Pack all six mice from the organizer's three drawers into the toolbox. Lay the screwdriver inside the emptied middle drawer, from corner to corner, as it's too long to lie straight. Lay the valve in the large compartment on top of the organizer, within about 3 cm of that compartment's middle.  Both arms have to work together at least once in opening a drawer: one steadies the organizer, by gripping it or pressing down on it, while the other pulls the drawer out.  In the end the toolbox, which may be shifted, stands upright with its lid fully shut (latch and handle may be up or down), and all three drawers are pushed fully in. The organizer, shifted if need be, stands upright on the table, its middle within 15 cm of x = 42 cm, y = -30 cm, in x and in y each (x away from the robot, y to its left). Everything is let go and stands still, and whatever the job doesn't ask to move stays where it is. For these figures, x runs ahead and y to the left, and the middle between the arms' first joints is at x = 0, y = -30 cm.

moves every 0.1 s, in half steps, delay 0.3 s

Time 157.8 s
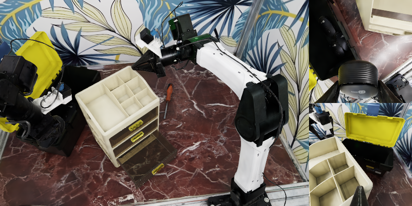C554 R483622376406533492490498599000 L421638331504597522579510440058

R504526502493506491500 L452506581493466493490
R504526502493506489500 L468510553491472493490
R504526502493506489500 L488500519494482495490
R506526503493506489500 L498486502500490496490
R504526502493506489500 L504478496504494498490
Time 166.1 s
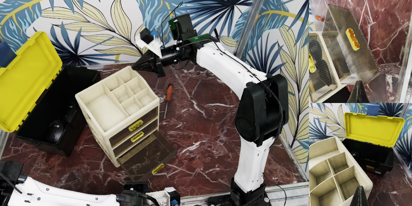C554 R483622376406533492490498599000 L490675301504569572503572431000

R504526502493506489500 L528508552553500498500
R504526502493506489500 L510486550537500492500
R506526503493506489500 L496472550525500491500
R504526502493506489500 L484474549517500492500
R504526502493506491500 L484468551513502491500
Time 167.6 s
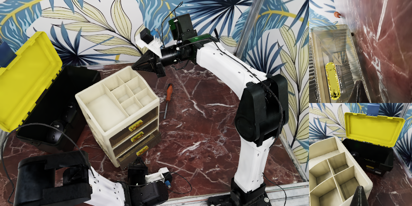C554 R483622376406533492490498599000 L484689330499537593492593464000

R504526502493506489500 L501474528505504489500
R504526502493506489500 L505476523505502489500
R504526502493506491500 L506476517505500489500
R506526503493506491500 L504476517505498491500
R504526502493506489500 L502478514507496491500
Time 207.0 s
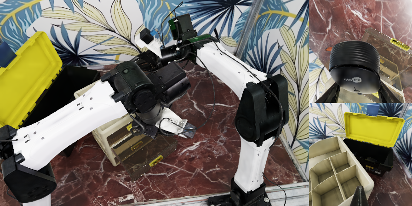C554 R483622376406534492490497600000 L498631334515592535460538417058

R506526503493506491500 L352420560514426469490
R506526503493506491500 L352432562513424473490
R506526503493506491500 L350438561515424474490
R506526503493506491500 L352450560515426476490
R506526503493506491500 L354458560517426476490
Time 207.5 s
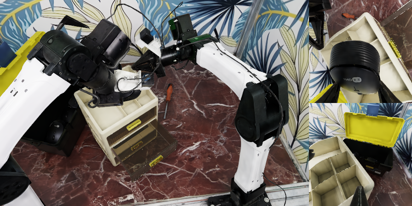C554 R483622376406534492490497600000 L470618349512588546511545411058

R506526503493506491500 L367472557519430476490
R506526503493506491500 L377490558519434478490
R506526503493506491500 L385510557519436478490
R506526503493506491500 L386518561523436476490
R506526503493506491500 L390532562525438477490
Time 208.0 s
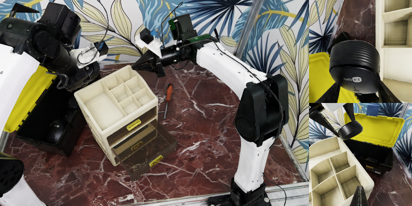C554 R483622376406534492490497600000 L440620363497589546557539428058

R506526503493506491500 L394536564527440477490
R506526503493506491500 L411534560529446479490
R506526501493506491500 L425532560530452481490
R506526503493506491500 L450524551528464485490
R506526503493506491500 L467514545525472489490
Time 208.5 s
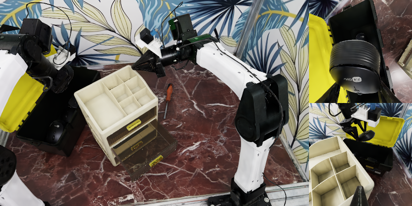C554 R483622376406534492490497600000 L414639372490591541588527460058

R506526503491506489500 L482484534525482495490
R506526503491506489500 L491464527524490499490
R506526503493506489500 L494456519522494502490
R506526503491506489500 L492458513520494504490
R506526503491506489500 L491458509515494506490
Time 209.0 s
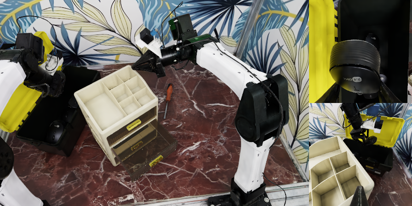C554 R483622376406533492490497599000 L408650377491590543595520476058

R506526503491506489500 L491458507515496506490
R506526503491506489500 L491458505515496506490
R506526503491506491500 L494460503513498506490
R506526501491506491500 L494466501511498505490
R506526503491506489500 L496480500506498503490
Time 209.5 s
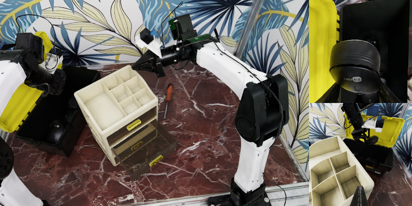C554 R483622376406533492490497599000 L408650379492589545595520478058

R506526503493506489500 L498494502
R506526503493506491500
R506526503491506489500
R506526503491506489500 L502534502488500501490
R506526503491506491500 L502566502478498499490
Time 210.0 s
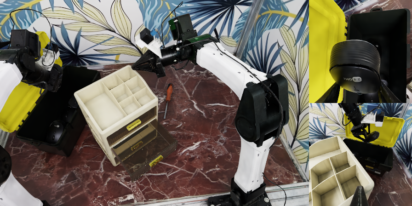C554 R483622376406533492490497599000 L407645379489586550595523480058

R506524503491506491500 L502608502462496498490
R506526501491506489500 L500640498450496496490
R506526503491506489500 L501642490448496498490
R506526503493506489500 L502628484452496499490
R506526503491506491500 L504602482462496500490
R506526503491506489500 L506586485470498501490
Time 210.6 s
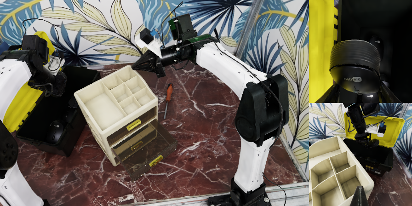C554 R483622376406533492490497599000 L407659381489592536596520479058

R506526503491506489500 L506576485474498499490
R506526503491506491500 L504574484476498499490
R506526503491506491500 L504556484480498500490
R506526503491506489500 L504538486484500500490
R506526503491506489500 L504522486488500499514
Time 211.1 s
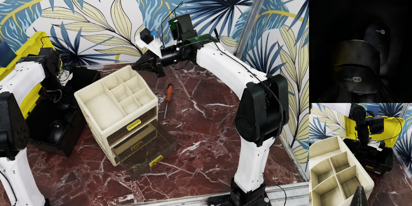C554 R483622376406533492490497599000 L407676380489598519596516478058

R506526503491506489500 L503518488490502499514
R506526503491506491500 L504520484490502499513
R506526503491506491500 L504520484488502499500
R506526503491506489500 L504520484488502499500
R506526503493506489500 L504518486490502499500
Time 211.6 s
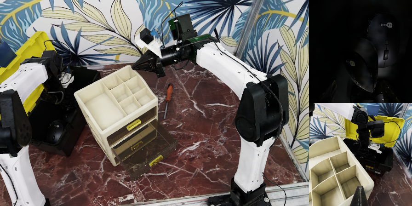C554 R483622376406533492490497599000 L407679380488598516597515479071

R506526503491506489500 L503512488494500499500
R506526503491506491500 L503506492
R506526503491506491500 L503502494
R506526503491506489500 L503502494
R506526503493506489500 L501502494
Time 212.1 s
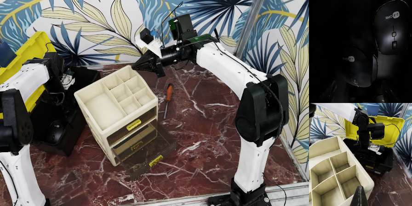C554 R483622376406533492490497599000 L407681379489598513596514478071

R506526503491506489500 L500502496
R506526503491506491500 L500502496
R506526503491506491500
R506526503491506489500
R506526503491506489500
R506526503491506489500
R506526503491506489500
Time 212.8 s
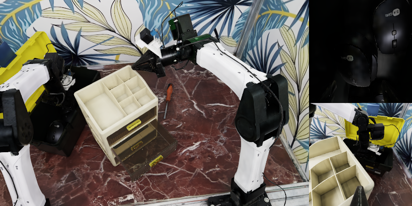C554 R483622376406533492490497599000 L407681378489599512596514478071

R506526503491506489500
R506498503491506489500 L500472500506502501500
R506472503491506491500 L500446502512502499500
R508454503489508489500 L500416502520502500500
R509434505491510489500 L500390504528504499500
R521434512478524481500 L499364506544506501500
R530436516464536478500 L499352506554508500500
R544452519457548475514 L498342504559510497500
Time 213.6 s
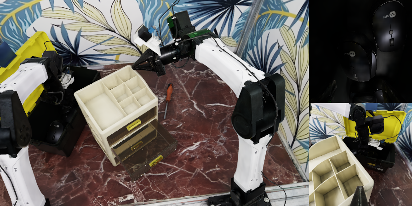C554 R483622377409539492493505600000 L407676378488598516596515478071

R551472526453556474511 L496330514563512493500
R558498535453560472520 L490332501554512488500
R559510543455562475512 L483340486542512485500
R557520545461564475520 L475346471534510482489
R555524547467564476514 L472344461533510480489
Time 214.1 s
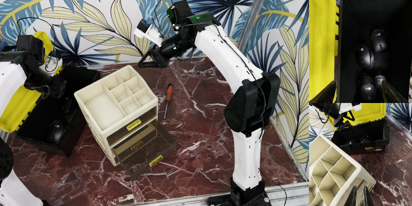C554 R491625382422562499527535589016 L407646376492588547596520481071

R555530551471566475522 L457356453531504477486
R554544556473570471516 L445368451531500473492
R553558562475574469523 L425394469532496467489
R555564567478576465516 L411414486534494464493
R553568568484576464509 L421438523539508460500
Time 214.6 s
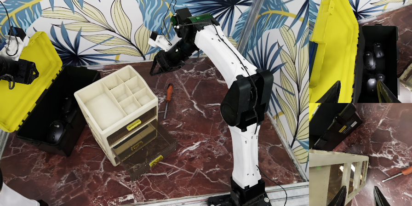C554 R502641387441581502566546560046 L398622370499579562598512486055

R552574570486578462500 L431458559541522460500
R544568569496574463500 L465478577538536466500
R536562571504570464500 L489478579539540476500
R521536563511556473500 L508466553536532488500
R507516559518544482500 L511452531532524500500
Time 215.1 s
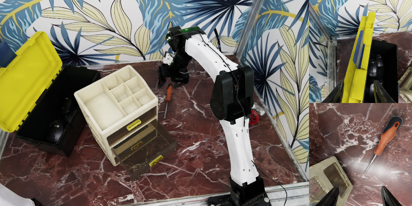C554 R514667393474597497596526514066 L378612369512567574599489494046

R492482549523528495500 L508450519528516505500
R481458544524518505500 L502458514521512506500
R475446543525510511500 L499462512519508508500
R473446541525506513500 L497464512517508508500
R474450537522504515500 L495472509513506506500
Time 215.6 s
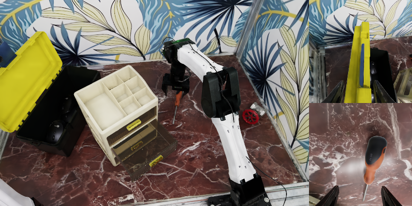C554 R522683397498600494599501485066 L379614377528557577596479480046

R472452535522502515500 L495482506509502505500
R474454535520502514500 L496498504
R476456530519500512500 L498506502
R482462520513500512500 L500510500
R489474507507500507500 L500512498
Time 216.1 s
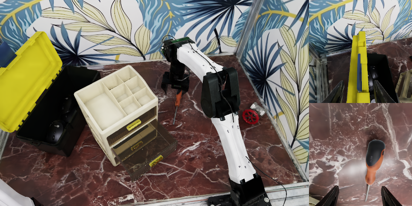C554 R521682399498600498598502483066 L378608378529552581596485476046

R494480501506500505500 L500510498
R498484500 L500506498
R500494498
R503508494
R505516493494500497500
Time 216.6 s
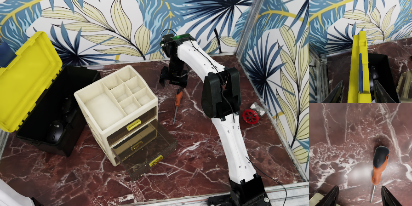C554 R518677402493600505598508483066 L378609378529552580596484476046

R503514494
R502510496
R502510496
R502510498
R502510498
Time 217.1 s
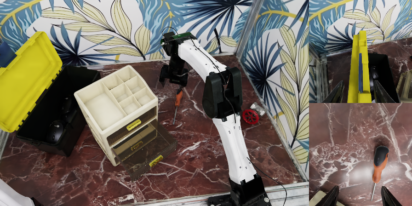C554 R518676402492600506598509483066 L378609378529552580596484476046

R502510498
R502510498
R500510498 L505512507
R502508500 L508526515
R502508498 L511528523
R500508500 L512516534
L514504538507500505500
L510504537507498505500
L505504527
R500494502 L500498518
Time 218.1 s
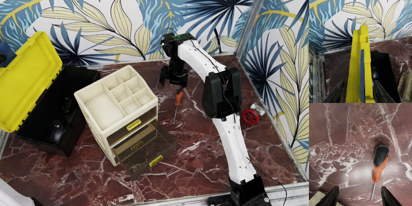C554 R518677402493600505598508483066 L380616381529554579596483477046

R500494502 L497494510504498502460
L499494508502500502460
L499496506502500502474
L499496506
L501496506
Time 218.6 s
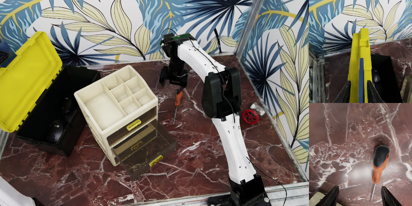C554 R518677402493600505598508483066 L380616384528552580596484477015

L502496504
L502496504
L502496504
L502496504
L502496504
L502496504
L502496504
L500496502
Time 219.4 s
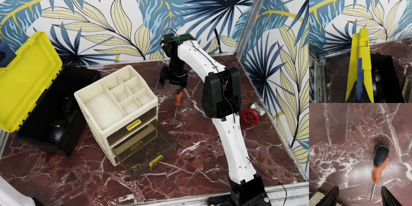C554 R518677402493600505598508483066 L380617385527553581596486477003

L500496502
hold
hold
hold
hold
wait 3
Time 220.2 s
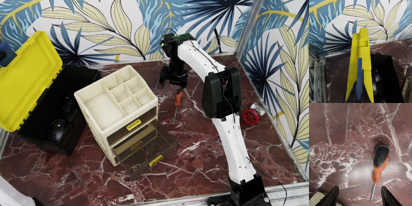C554 R518677402493600505598508483066 L380617385527553581596485477003

L525494493505502513497
L548490487509502527497
L577492479513502546497
L600494471515502558497
L606504470517504564497
L600512471517504566497
L592524472517502566497
L584534473516500568497
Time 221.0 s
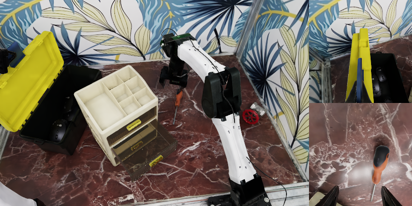C554 R518677402493600505598508483066 L391615383516553584597506478003

L575544474515500566497
L567552475515498566497
L548550481512496556497
L534548486508496549497
L511536491504496533497
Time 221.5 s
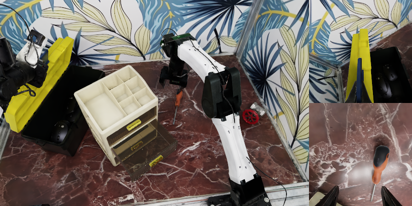C554 R518677402493600505598508483066 L414619378497545589584549478003

L496526496501496522497
L488522499500496516523
L486522498500498514523
L488522497498498514517
L489528493494498515500
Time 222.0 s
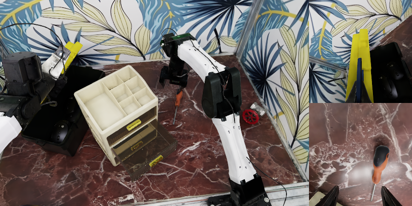C554 R518677402493600505598508483066 L420622376491540591576562480009

L489524493494498513500
L491514495497498510500
L494506495
L496498498
L498496498
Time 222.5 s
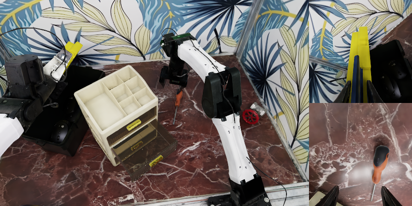C554 R518677402493600505598508483066 L419625376489540591573565480025

L500496498
L500496498
hold
hold
hold
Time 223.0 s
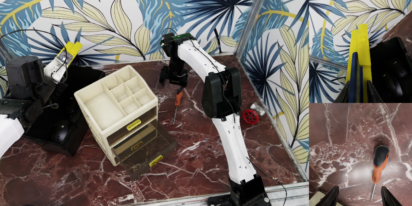C554 R518677402493600505598508483066 L418625376488540591572567480025

hold
L500502500498500498474
L500502500498500498474
L500502500498500498491
hold
hold
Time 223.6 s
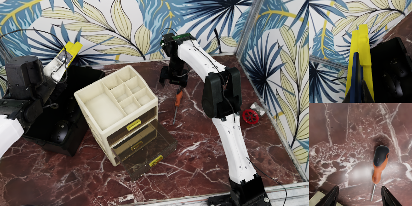C554 R518677402493600505598508483066 L418625376488539591572567481003

hold
L505502513
L507502523
L510502535
L511502546
L513502546
L500500500500500500497
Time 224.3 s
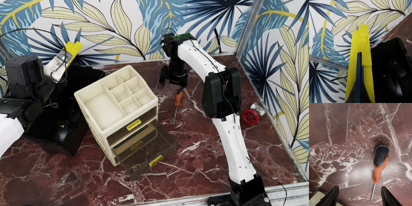C554 R518677402493600505598508483066 L418625377488540591573566481003

L500500500
L499500492
L499500492
L500500500500500502525
L503500506500500502525
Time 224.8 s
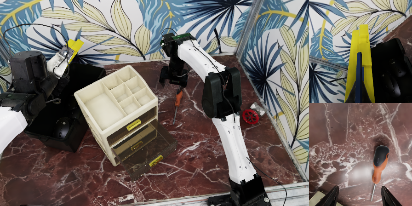C554 R518677402493600505598508483066 L419625380487540591574565481003

L505498513500500502518
L506498521
L509496527
L509496529
L509494527
L507492527
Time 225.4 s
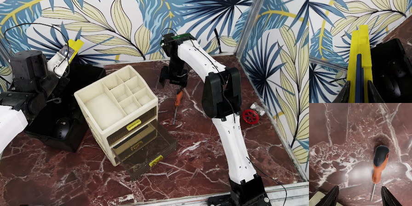C554 R518677402493600505598508483066 L419625381488541590574565481027

L503492523
L502494516
L501494510
L501494510
L501494510
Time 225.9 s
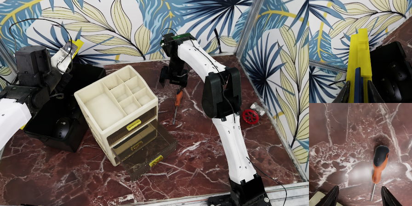C554 R518677402493600505598508483066 L420625384488541590574565480027

L501494510
L501496508
L502498504
hold
L500496502
L500496502
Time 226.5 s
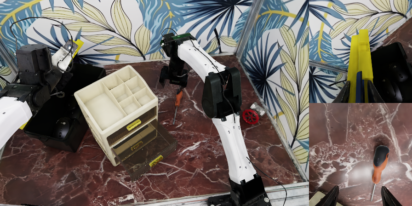C554 R518677402493600505598508483066 L420625385488541590574565481027

hold
hold
hold
hold
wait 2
L502490478
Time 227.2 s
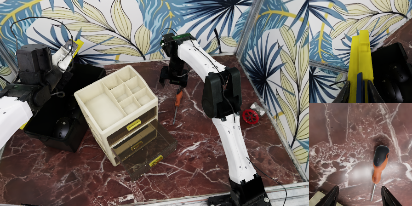C554 R518677402493600505598508483066 L421624385487541591574565481027

L505478456
L508466430
L506462412498500500500
L492482409485502494490
L480512411467504490490
L459526439454500481484
L440520459451494470490
L432518492452486462487
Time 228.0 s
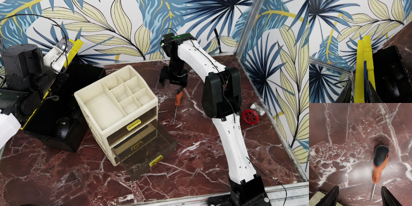C554 R518677402493600505598508483066 L422615375490538592574565481021

L436526517455484457493
L449536540455484451500
L457548556456486445500
L500500500500500500500
L500500500500500500497
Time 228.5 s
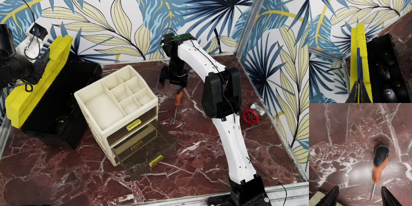C554 R518677402493600505598508483066 L409613375492558581585546475003

L515510476505502509497
L509508475
L492508483
L490508483
L490508483
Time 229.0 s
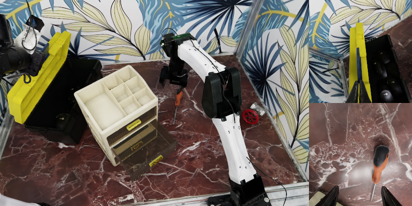C554 R518677402493600505598508483066 L409612379494560580588542475003

L502510480497498508497
L515512478497498512497
L525514479498498514497
L525514479498496516497
L525516479498496518497
L525516479498496516497
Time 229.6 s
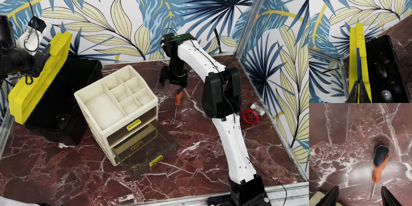C554 R518677402493600505598508483066 L411613378493559581587543475003

L524518481498496516497
L522518480498494516497
L522518482498494516497
L520520482498494516497
L508516485499494512497
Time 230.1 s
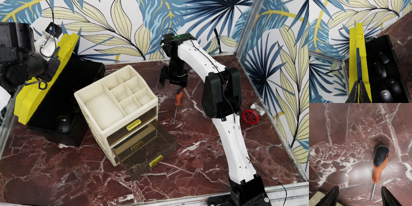C554 R518677402493600505598508483066 L419614376489557582582552475003

L504514486497496508497
L497510488496496504531
L497510488496496502531
L499510488496498502522
L503508488
